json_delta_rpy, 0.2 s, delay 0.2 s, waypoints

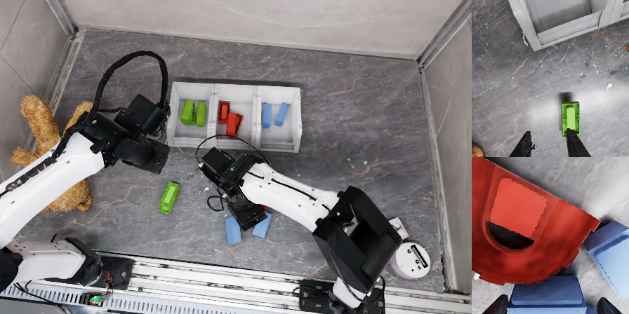R 185 -46 40, -2 -2 -100, -78 -62 3, 77. L 261 172 141, 25 -7 -97, -27 -96 0, 32. Camera -28 -41 878, 39 3 -92, 11 -99 2

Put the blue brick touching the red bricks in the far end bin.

{"right": {"position": {"x": 3.7, "y": 3.4, "z": -19.9}, "rotation": {"roll": 1.2, "pitch": -0.5, "yaw": 0.3}, "grip": 0.83}, "left": {"position": {"x": -0.8, "y": 0.6, "z": -0.4}, "rotation": {"roll": -0.1, "pitch": 0.2, "yaw": 0.2}, "grip": 0.32}}
